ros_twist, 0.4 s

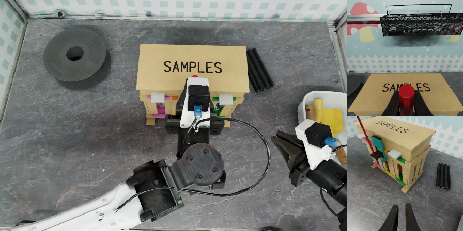R 258 -225 204, 71 57 -41, 63 -78 1, 12. L 333 -29 302, 100 -1 -5, -1 -100 0, 17. Camera 122 1 729, 33 2 -94, 3 -100 -1

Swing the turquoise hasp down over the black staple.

right_twist: {linear: {x: 0.000, y: 0.000, z: 0.000}, angular: {x: 0.00, y: 0.00, z: 0.00}}
right_gripper: {position: 0.012}
left_twist: {linear: {x: 0.004, y: -0.004, z: -0.114}, angular: {x: -0.01, y: 0.00, z: 0.00}}
left_gripper: {position: 0.000}
